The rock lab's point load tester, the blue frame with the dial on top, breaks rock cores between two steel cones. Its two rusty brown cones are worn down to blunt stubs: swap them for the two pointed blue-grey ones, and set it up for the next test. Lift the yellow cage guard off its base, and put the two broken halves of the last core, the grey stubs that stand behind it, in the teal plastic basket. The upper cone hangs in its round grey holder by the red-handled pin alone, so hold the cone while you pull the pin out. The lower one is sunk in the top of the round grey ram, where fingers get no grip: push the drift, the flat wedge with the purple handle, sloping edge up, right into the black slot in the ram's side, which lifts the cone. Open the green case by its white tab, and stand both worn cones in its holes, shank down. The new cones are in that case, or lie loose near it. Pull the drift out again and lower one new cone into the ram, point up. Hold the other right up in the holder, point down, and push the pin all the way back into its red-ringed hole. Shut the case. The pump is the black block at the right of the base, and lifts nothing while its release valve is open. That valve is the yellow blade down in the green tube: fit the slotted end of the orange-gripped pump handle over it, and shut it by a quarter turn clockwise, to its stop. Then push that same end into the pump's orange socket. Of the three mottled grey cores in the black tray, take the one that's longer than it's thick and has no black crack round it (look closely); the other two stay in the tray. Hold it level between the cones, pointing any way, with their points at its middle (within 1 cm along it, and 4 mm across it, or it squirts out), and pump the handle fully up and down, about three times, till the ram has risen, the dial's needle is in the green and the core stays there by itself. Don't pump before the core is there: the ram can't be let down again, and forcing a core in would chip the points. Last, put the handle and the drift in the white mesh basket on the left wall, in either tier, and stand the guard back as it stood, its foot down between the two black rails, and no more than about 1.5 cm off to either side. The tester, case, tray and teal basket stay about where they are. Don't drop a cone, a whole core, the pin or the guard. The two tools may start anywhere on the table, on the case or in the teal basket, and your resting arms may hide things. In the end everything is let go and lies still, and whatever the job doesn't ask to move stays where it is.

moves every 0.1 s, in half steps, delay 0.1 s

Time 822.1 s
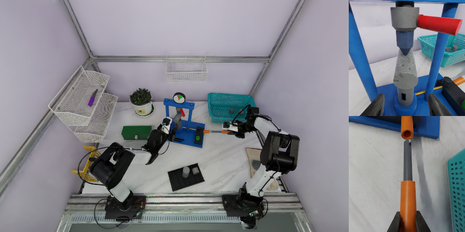C551 R590699375457586529515475596018 L501676377550510586587500450053

L500506500
R500454500505500496490 L491474488500510510500
R500406500511500496490 L484444475501520518500
R492384497514498498490 L479430459500530530494
R484388491512496501490 L477430452499534534494
R458428476510488507490 L481466445491536541493
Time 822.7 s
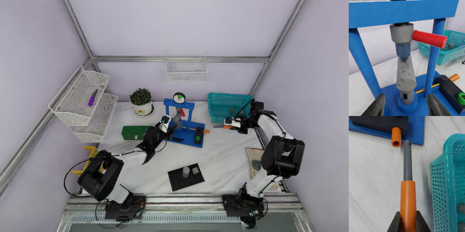C551 R590684377460584537514466593018 L498667373555513583583507444050

R433456469510482513490 L482504441482536544500
R425472470511478516490 L484522445478532541500
R413476471515476517490 L483516444481530538500
R413478479518478516490 L483504444483530535500
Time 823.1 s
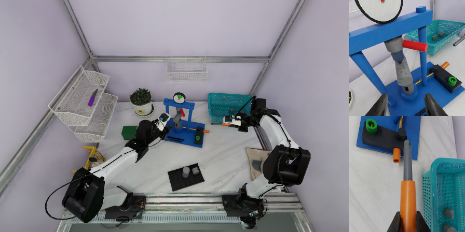C551 R583674373455580540509459591018 L496661367562526574572518433045

R406480478521478516490 L479494441486530532500
R404478484522480517490 L477486442487528530494
R404476487522482517490 L476488439487530530494
R406478491522484517490 L476490439486530532500
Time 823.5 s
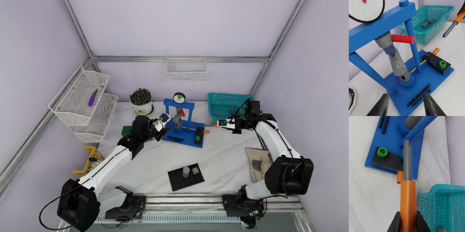C551 R569670368446573542500451587018 L493658361565539565560524424042

R405482493522484517490 L479504446483528532500
R405482493521484519490 L482516451480528530500
R406482494521486519490 L484528455477528530500
R406480494522486517490 L483528459477528530500
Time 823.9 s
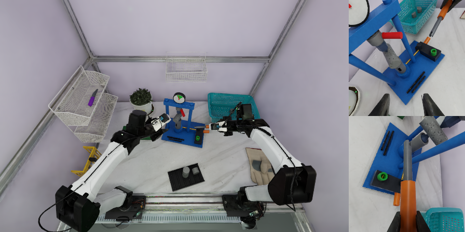C551 R555667365438566543495442581018 L490655356565552555548528417040

R406480494522486517490 L483522457478528531500
R407480497523488515490 L481510455481528528500
R410494502520490513490 L485506461484524521500
R412508506519490512490 L487510467487518513500
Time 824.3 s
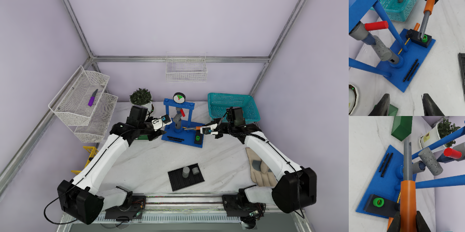C551 R540665361429557542491434574018 L489656353562566543534528410040

R411518510516492509490 L492514471488512509500
R435520516511496509490 L494512478490508503500
R433514514516494509490 L497504485494506501500
R437508510519494512490 L499500489496506499500
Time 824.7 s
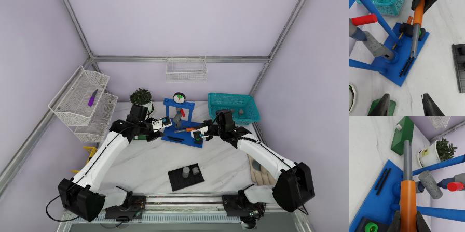C551 R527665359424552540488429569018 L488657350560571538528526408040

R431500505521492511490 L499500492
R435500503519492512490 L500498493
R459502511514496508490 L499500494
R466504512514498508490
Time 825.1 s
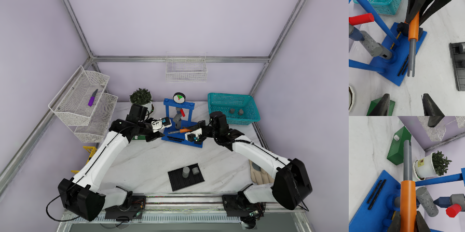C551 R518664358420545539487422562018 L487657349561571536526525407040

R470508510512496507490
R465510506512494507490
R468510506511494506490
R471510505511494506490
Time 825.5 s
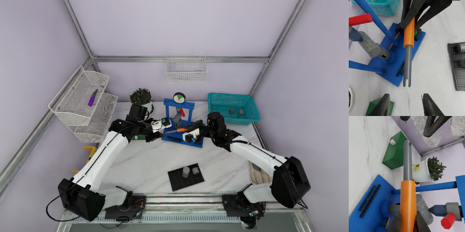C551 R514663358417540539488419557018 L487657349561571535525524406040

R472510504511494506490
R473510502511494506490
R472512501512494504490
R478514503509494504490
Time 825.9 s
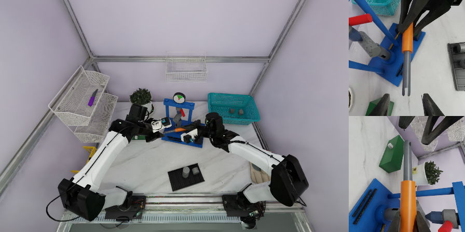C551 R511662358416537539488416554018 L487657349561571535525524406040

R484514505508496503490
R489516504
R490516503
R490518503
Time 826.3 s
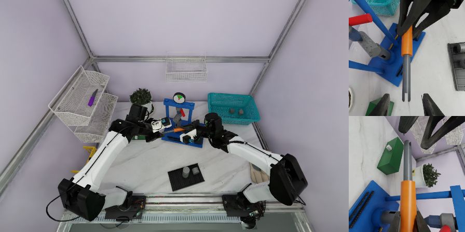C551 R510662358415535538488415551018 L487657349561571535525524406040

R490516503
R490514503
R493506502
hold
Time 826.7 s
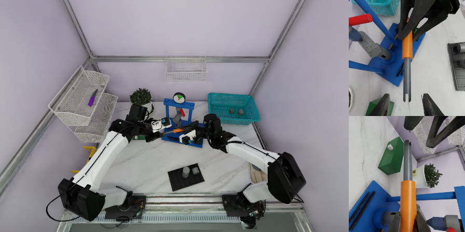C551 R509664358414535538488415551018 L487657349561571535525524406040

hold
hold
hold
R501504498
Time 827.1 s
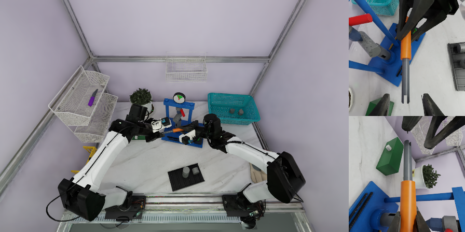C551 R509664358414534539489414550018 L487657349561571535525524406040

R501504498
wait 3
L511510506
L521520509
L521520509
L524530511
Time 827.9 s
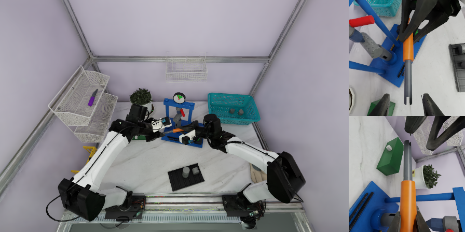C551 R509664358414534538488414550018 L488657350562570536526525407040

L523534513
L525536514
L518530509
L517526508499500502500
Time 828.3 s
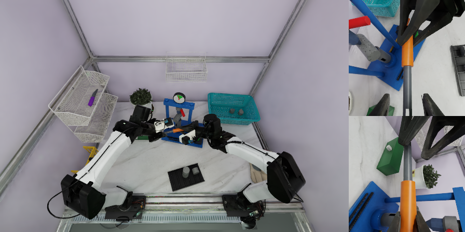C551 R509664358414534538488414550018 L491660351562570536526525407040

L517526508
L518528509
L518530509
L518530509
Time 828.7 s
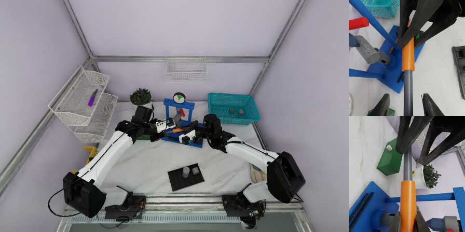C551 R509664358414534538488414550018 L492661352562570536525526407040

L516526505
L513522503
L509520502
L507520500
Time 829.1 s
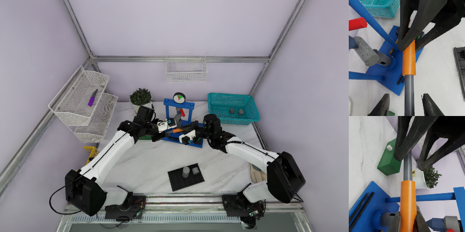C551 R509664358414534538488414550018 L494662353562570536525526407040

L507520500
L506518499
L503510500
hold
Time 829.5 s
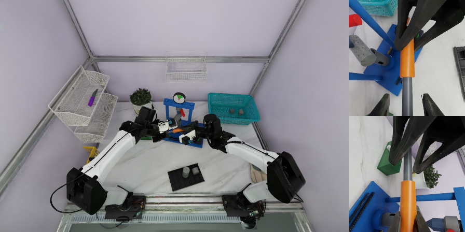C551 R509664358414534538488414550018 L494665353561571535525525407040

hold
hold
L500500500500500503460
L500500500500500503460
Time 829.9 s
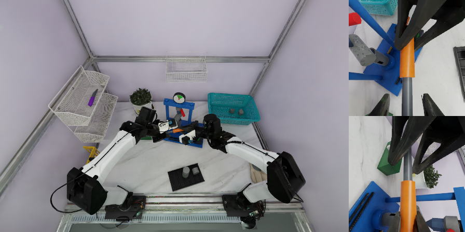C551 R509664358414534538488414550018 L494665353561571536526525407029

L500500500502500501481
L500498500502500501489
L500498500502500501489
L500498500502500501489
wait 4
R500500500500500500539
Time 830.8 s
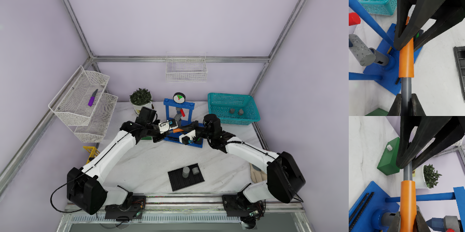C551 R509664358414534538488414550018 L495665353561571536526525407011

R500500500500500500539
R500498500500500500527
hold
hold
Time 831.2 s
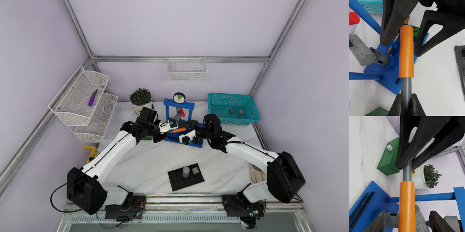C551 R509664358414534538488414550056 L495665353560572536525526407011

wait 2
R519478489503502502500
R539458479506502505500
R556438470511502506500
R545450477509500504500
R546472480 L487472490504494498490
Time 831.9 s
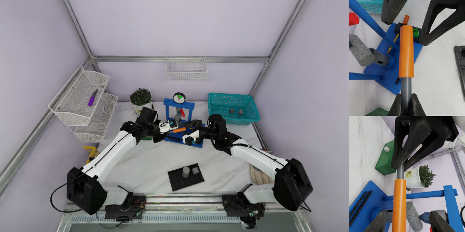C551 R513657355413530540491412547056 L495665353560571536525526407011

R544500478497500498500 L472448484508484499490
R555506477495502496500 L461424475514476498490
R547500475 L462426481513476500490
R555498471498504499500 L453430486512470501490
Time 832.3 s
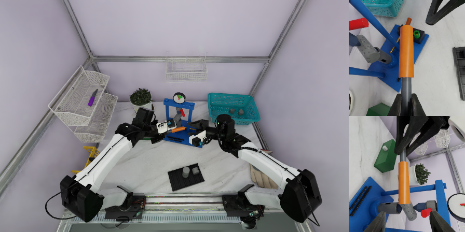C551 R520654352414529541492411545056 L492658350560569541529529409011

R566506467497504498500 L443440492506466505490
R581510464495506496500 L432442490504460508490
R562508472497504498500 L445452493504468505490
R557514468497504498500 L438450495504466505490
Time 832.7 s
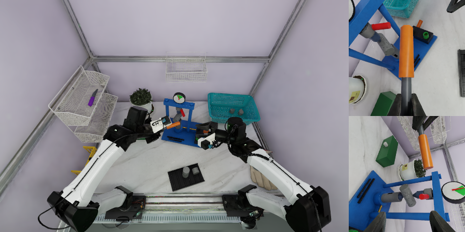C551 R531652348415528545494411545056 L486648347554566552540534415011

R560524468495504496500 L430452496502462507490
R572528465494506495500 L418444498502458507490
R559520469495504496500 L431450498504464505490
R560524465495504496500 L428460505501464508490
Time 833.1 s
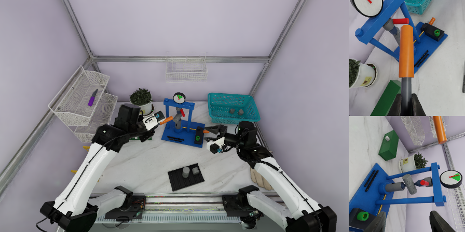C551 R541653345418529549495411544056 L478639347545565561551537422011

R564532463492504497500 L425470516496462512490
R579536460492508497500 L415472525493458512490
R550534471490504497500 L412466526496458512490
R519538482486498499500 L411464517497460510490
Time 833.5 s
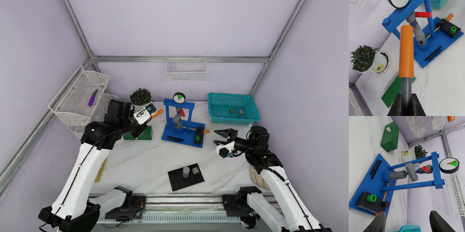C551 R553655341422530555497410544056 L468631349533566567561539431011

R496540492482492501500 L413456511500460510490
R497538498483494499500 L434470507501470508490
R498528496487498500500 L433472512501470508490
R499516494493498500500 L426476514500468507490
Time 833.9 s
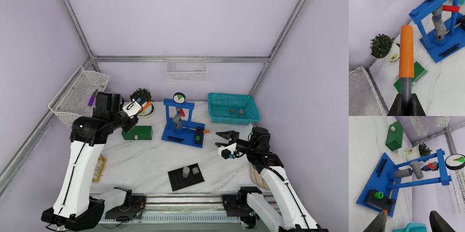C551 R554659341421533552496413549056 L457624351521565573570542442011

R499510494 L413462521504462508490
R499508494 L432470516502470507490
R499508494 L431474518504470508490
R499506494 L426476521502468507490
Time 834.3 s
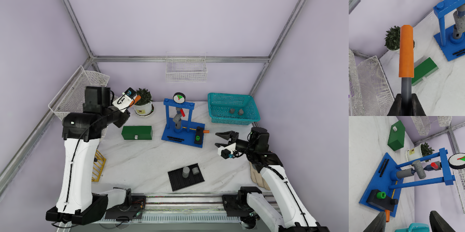C551 R554660340421534551495414550056 L447618353509564576576545454011

R500506497 L411470527504462508490
R500504497 L433478522504472508490
L431482525504470508490
L425486528504466508490
